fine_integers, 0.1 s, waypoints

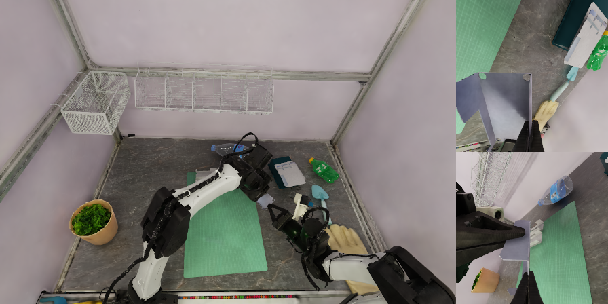R 312 -81 146, 78 61 -15, 24 -52 -82, 1. L 362 -55 169, 24 -49 -83, 60 -60 53, 1. Camera -95 85 881, 66 1 -75, 7 -100 6
31178,-8128,14565,-18326,2922,-10899,78,36235,-5465,16903,23897,9166,685,65

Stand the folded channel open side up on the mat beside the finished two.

30882,-8446,14479,-18372,3030,-10884,4000,36406,-5616,16965,23812,9208,659,0
